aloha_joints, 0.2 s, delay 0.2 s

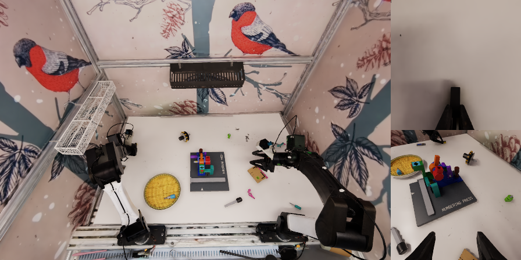R joints -9 72 48 -39 -55 -59, 282 -208 181, 37 77 -52, 90 -43 0, 47. L joints 23 120 65 6 22 24, 473 445 14, 69 -10 -72, -14 -99 0, 10. Camera -119 63 883, 64 0 -77, -2 -100 -1
[0.408, 2.103, 1.135, 0.098, 0.381, 0.412, 0.11, -0.149, 1.263, 0.833, -0.677, -0.954, -1.032, 0.52]

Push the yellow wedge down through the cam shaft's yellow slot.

[0.413, 2.022, 1.159, 0.005, 0.392, 0.421, 0.00, -0.149, 1.263, 0.833, -0.677, -0.954, -1.032, 0.53]
